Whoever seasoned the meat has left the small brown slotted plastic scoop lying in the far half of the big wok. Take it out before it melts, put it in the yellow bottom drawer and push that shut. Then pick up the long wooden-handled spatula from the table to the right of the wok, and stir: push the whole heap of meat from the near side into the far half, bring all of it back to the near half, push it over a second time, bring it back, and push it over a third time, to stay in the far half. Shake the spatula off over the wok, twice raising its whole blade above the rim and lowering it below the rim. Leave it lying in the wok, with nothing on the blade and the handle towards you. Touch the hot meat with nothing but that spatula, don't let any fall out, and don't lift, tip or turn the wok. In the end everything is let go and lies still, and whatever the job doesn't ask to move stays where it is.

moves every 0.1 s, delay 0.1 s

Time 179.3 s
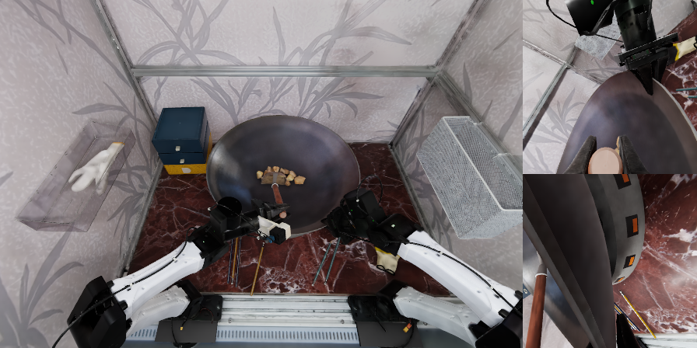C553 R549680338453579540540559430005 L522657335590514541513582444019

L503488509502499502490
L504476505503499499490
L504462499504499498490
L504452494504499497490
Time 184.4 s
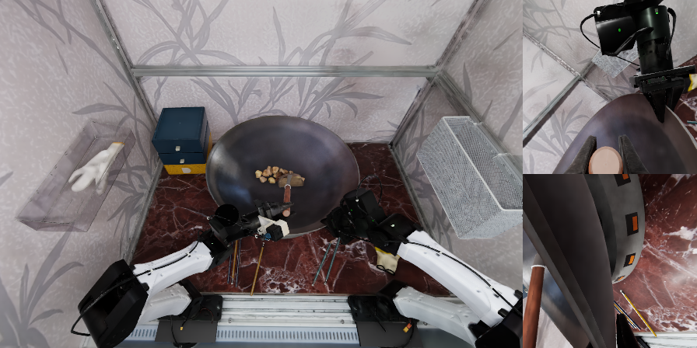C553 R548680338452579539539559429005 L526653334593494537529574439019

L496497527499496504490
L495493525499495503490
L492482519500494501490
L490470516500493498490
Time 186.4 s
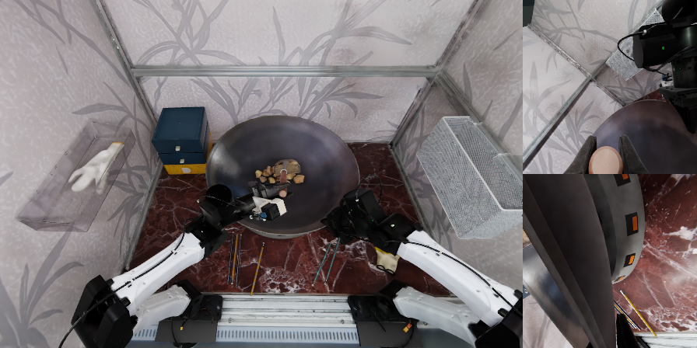C553 R548680338452579539539559429005 L522636339591493541533572439019

hold
L502495494503500501490
L504490488505499502490
L508480476509497505490
L510470464513496508490
L511461457517494510490
L509461459519491512490
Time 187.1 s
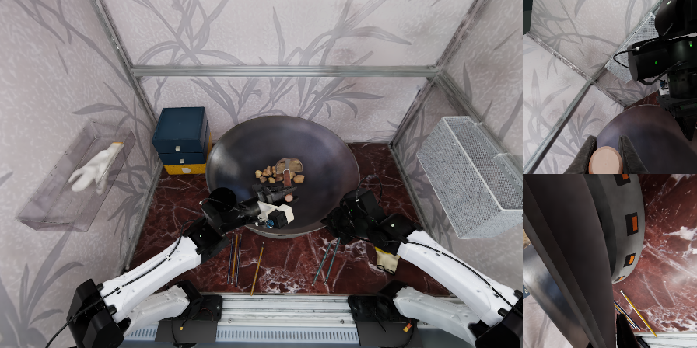C553 R548680338452579539539559429005 L527627329591492540530579446019

L507472467517489513490
L506485475515487515490
L503499488510488515490
L500505496508489513490
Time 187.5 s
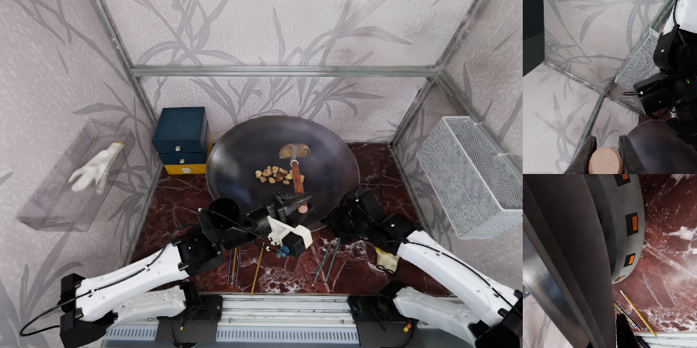C553 R548680338452579539539559429005 L530614318590490542528587459019

L499518503503492510490
L499528505500495509490
L501541504495498507490
L503555502491500507490
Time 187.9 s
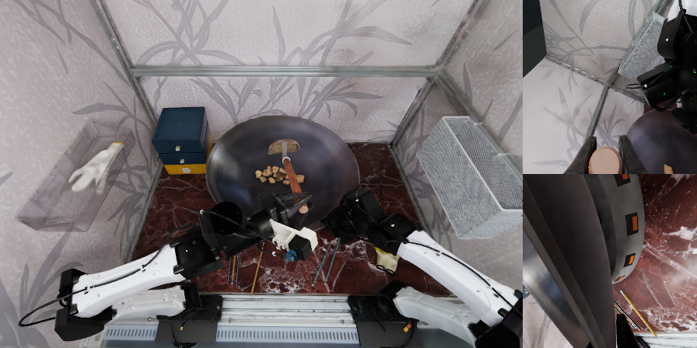C553 R548680338452579539539559429005 L529615319587493549527589464019

L503549500491501505490
L501544500490501502490
L499539500491501499490
L498534500492501498490
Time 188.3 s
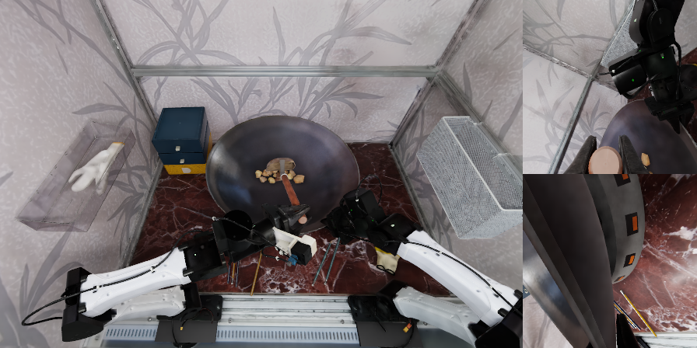C553 R548680338452579539539559429005 L530632320587504550522586455019

L499538500491501498490
L499538500490502497490
L499534500491502497490
L500529499492502498490
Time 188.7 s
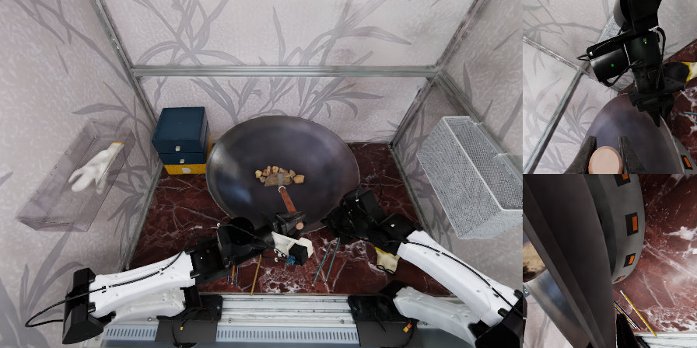C553 R548680338452579539539559429005 L529645321586509550522581447019

L500516497495502498490
L501508496498502498490
L501499496501502499490
L500494495503502500490
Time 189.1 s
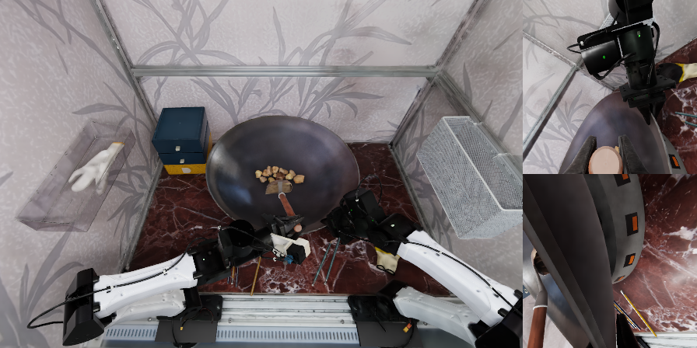C553 R548680338452579539539559429005 L530646320586509549524579444019

L501478493507502501490
L501460491512502502490
L500444489516501502490
L500440487518501503490
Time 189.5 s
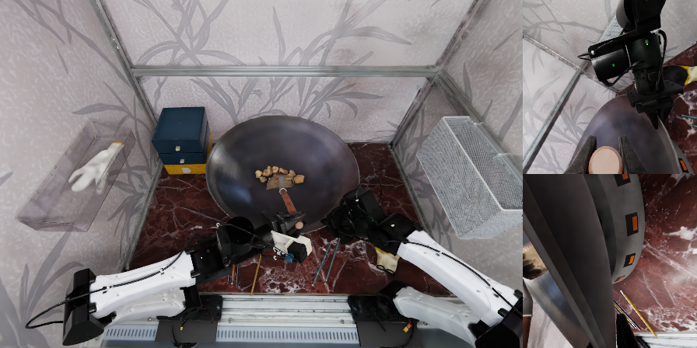C553 R548680338452579539539559429005 L530635320587503549526582449019

L499452489517500505490
L499464491516500508490
L501484495512499509490
L503498495508500510490
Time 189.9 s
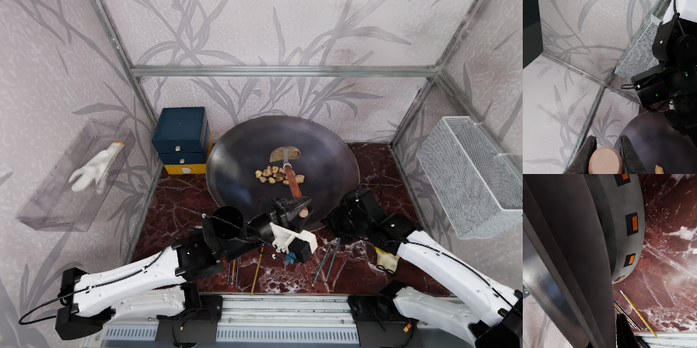C553 R548680338452579539539559429005 L529615318587493549529588462019

L504518496503500509490
L504530496500501508490
L503543495498501507490
L503555494496502506490
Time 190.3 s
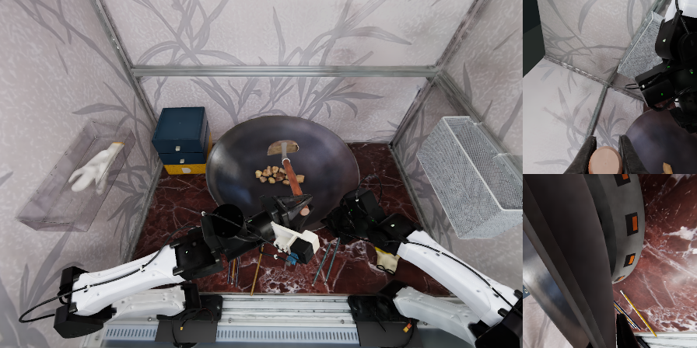C553 R548680338452579539539559429005 L530618318587496550525590464019

L502549494496502504490
L501543494496501501490
L500537493496501498490
L499531493497501497490
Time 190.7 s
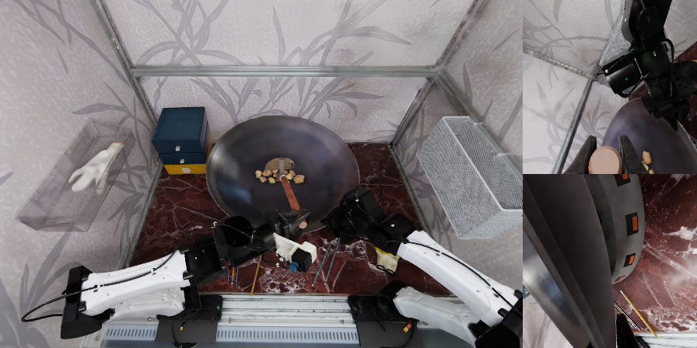C553 R548680338452579539539559429005 L530633317587503550520589460019

L499534494496501497490
L499537494496501497490
L499528494497501497490
L499526494497501497490
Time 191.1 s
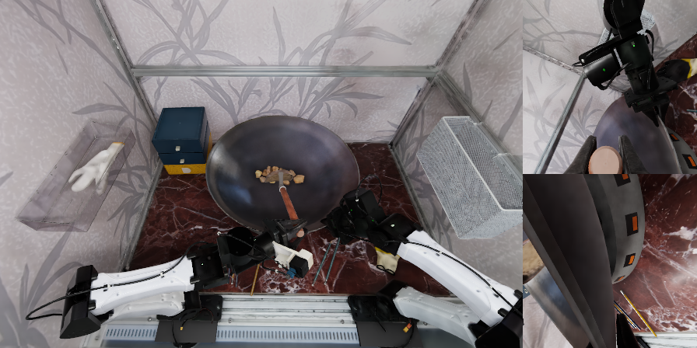C553 R548680338452579539539559429005 L530647316587506550520587455019

L500522494497501496490
L500526492499501497490
L501532491501501499490
L501531490
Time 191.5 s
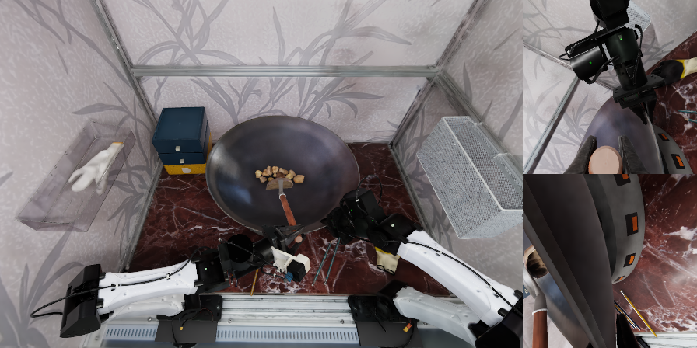C553 R548680338452579539539559429005 L530653315587504549522586453019

L500527491
L499521491503501500490
L499517492504500499490
L499516493504500500490
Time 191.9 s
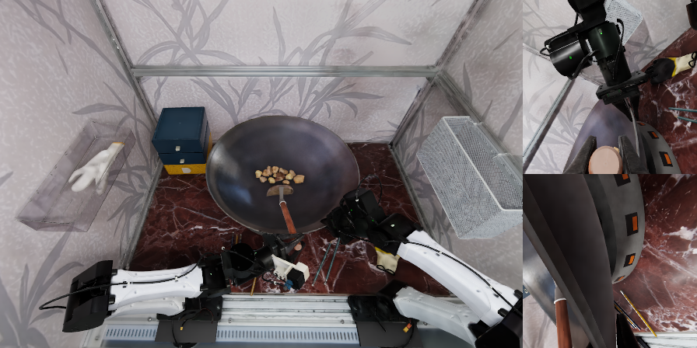C553 R548680338452579539539559429005 L530659313587503549523586454019

L499515494504501501490
L498514494503501502490
L498515494503501502490
L499518493503501503490
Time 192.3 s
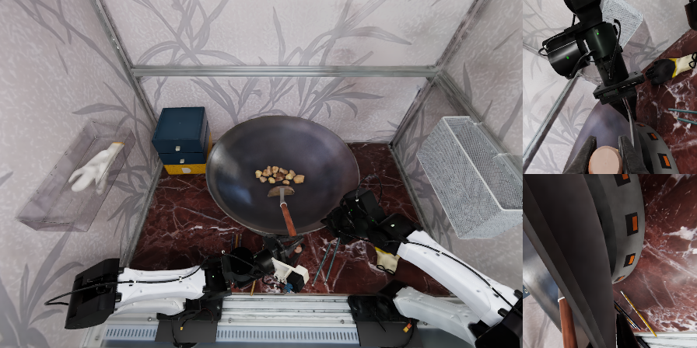C553 R548680338452579539539559429005 L531660313587501549525586455019

L499521492503501503490
L499519493503501504490
L498514494503501503490
L497510495503501503490
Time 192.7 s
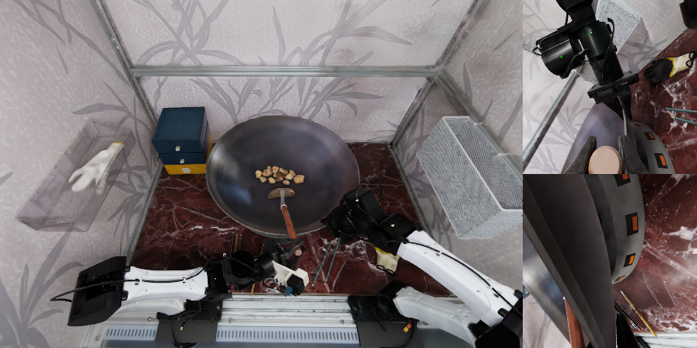C553 R548680338452579539539559429005 L531663312587501549524586455019

L497510495503501503490
L498512495502501504490
L498512495502501504490
L498511496502501503490
